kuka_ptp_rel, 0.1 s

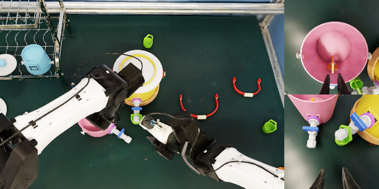R joints 39 78 26 6 -9 -19, 242 -78 61, 44 55 -71, 84 -53 11, 31. L joints -44 113 93 -72 -11 -101, 286 76 104, 11 17 -98, 84 -55 0, 13. Camera -4 4 866, 43 -6 -90, -3 -100 5

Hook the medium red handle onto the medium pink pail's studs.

R: PTP_REL {A1 -2.84, A2 0.39, A3 2.01, A4 -4.27, A5 -0.71, A6 -4.46}
R: GRIP(32.1)
L: GRIP(12.8)
